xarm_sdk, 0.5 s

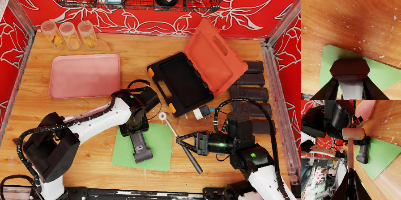R 169 -113 163, 16 92 -35, 33 -38 -86, 12. L 242 45 26, -2 0 -100, 27 -96 0, 50. Camera -2 -4 852, 41 -1 -91, 0 -100 2
right.set_servo_cartesian([169.1, -112.6, 162.8, -112.1, -21.7, -1.2])
right.set_gripper_position(108)
left.set_servo_cartesian([242.1, 45.0, 26.4, -179.8, 1.1, 15.7])
left.set_gripper_position(451)

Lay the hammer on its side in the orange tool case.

right.set_servo_cartesian([313.7, -153.4, 124.2, -150.2, -38.2, 8.4])
right.set_gripper_position(0)
left.set_servo_cartesian([241.1, 46.1, 23.2, -180.0, 1.2, 15.3])
left.set_gripper_position(90)
